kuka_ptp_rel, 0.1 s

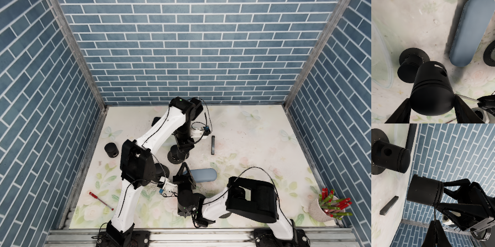R joints 77 123 53 72 76 -111, 256 65 143, 100 1 0, 0 33 94, 2. L joints -35 126 126 -92 0 39, 341 70 163, -1 2 -100, -96 -28 0, 56. Camera -130 62 889, 64 0 -77, -1 -100 0

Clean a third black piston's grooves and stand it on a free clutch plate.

R: PTP_REL {A1 0.03, A2 -0.04, A3 0.09, A4 -0.12, A5 0.04, A6 0.00}
R: GRIP(0.0)
L: PTP_REL {A1 0.12, A2 -0.23, A3 -0.39, A4 0.26, A5 0.15, A6 -9.47}
L: GRIP(15.2)
